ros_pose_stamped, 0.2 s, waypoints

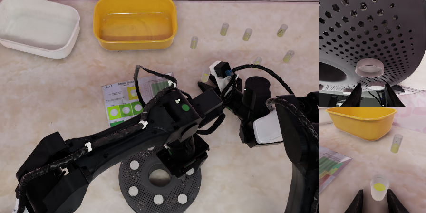R 457 -162 12, 72 59 -36, 64 -77 -1, 37. L 184 -92 82, -34 -23 -91, 57 -82 -1, 37. Camera 20 -6 877, 38 -2 -92, -1 -100 2
right_pose: {position: {x: 0.4572, y: -0.1623, z: 0.0116}, orientation: {x: -0.778, y: -0.277, z: -0.530, w: 0.193}}
right_gripper: {position: 0.0366}
left_pose: {position: {x: 0.1841, y: -0.0918, z: 0.0815}, orientation: {x: 0.933, y: 0.293, z: -0.200, w: 0.059}}
left_gripper: {position: 0.0369}

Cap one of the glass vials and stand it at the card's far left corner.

right_pose: {position: {x: 0.4646, y: -0.1614, z: 0.0183}, orientation: {x: -0.771, y: -0.277, z: -0.540, w: 0.193}}
right_gripper: {position: 0.0334}
left_pose: {position: {x: 0.1890, y: -0.0932, z: 0.0815}, orientation: {x: 0.934, y: 0.291, z: -0.195, w: 0.069}}
left_gripper: {position: 0.0327}
